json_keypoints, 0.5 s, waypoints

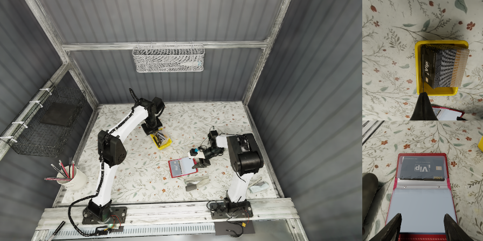R 245 -138 25, -15 78 -61, 98 19 0, 54. L 397 83 114, 4 1 -100, 49 -87 1, 0. Camera -137 -67 886, 63 -1 -78, -4 -100 -1
{"right": {"points": [263.6, -231.7, 98.0, 208.7, -145.3, 25.3, 281.5, -130.8, 25.4]}, "left": {"points": [392.4, 81.6, 233.5, 402.0, 74.4, 113.7, 392.1, 92.1, 113.5]}}

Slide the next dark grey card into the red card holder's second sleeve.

{"right": {"points": [262.4, -233.7, 92.6, 207.0, -150.7, 16.0, 280.7, -136.1, 15.4]}, "left": {"points": [392.9, 83.8, 230.5, 400.2, 77.4, 110.4, 390.5, 94.8, 110.6]}}
